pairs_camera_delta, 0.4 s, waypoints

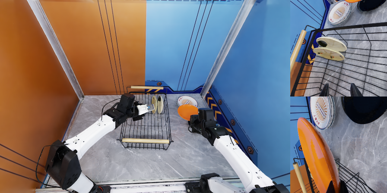R 293 151 776, -2 -4 100, 0 100 4, 5. L -1 83 757, 61 0 79, 23 96 -18, 29. Camera 852, 1 -70 -71

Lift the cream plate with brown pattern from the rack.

R: position x=+83 y=+43 z=+65 rotation rx=+2.4 ry=+7.4 rz=+7.3 grip=-5 | L: position x=+29 y=-9 z=+76 rotation rx=-20.6 ry=-5.3 rz=-35.1 grip=+1
